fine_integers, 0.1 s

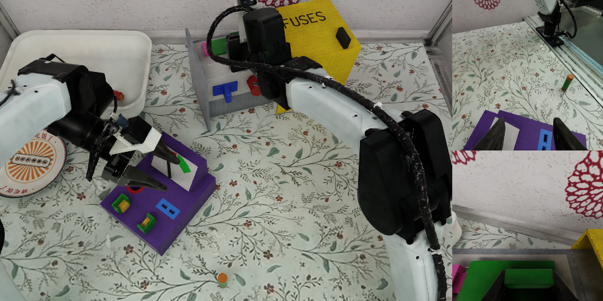R 599 -33 160, 86 26 -43, 29 -96 1, 40. L 272 106 173, -32 -84 -43, -93 36 -1, 48. Camera 15 5 708, 49 -1 -87, -1 -100 0
59871,-3312,15972,-25126,-3733,-15799,3965,27210,10556,17295,11803,-17392,7627,4812

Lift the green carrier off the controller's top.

59735,-2770,17140,-25606,-4781,-16609,0,27197,10564,17281,11807,-17401,7615,4852
